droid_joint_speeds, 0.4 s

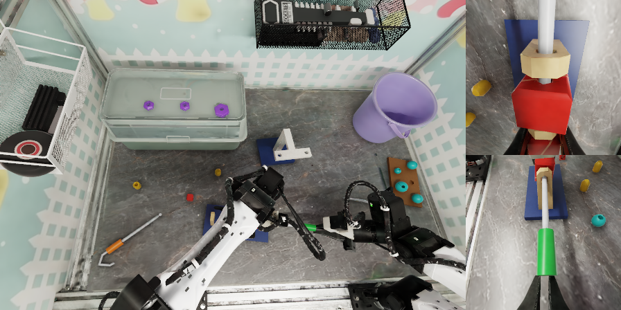R joints 19 66 24 -17 -46 -47, 183 -116 75, 11 79 -61, 99 -16 -3, 7. L joints -43 95 70 -65 -1 55, 217 112 86, 2 0 -100, -99 12 -2, 26. Camera 127 179 750, 40 -8 -91, -4 -100 7

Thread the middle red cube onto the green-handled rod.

[0.12, 0.03, 0.03, 0.09, 0.08, 0.14, 0.93, 0.01, 0.00, -0.01, 0.00, 0.00, 0.01, 1.00]
